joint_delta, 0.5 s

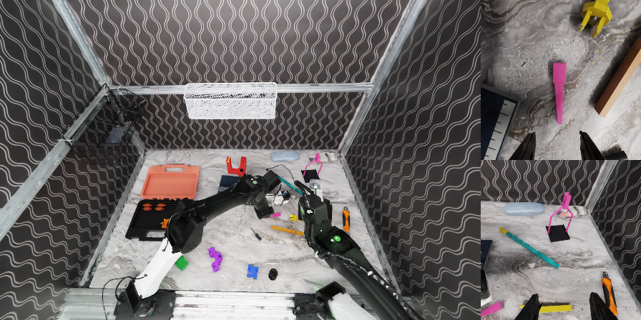R joints 25 52 39 -21 38 8, 299 -283 223, 85 -29 -44, -21 -95 22, 45. L joints -51 139 123 -57 6 22, 330 -124 63, 10 -29 -95, -96 -28 -1, 42. Camera -82 -44 870, 66 4 -75, 3 -100 -3

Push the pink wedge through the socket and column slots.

R500500500500503500501 L499504501495501500499
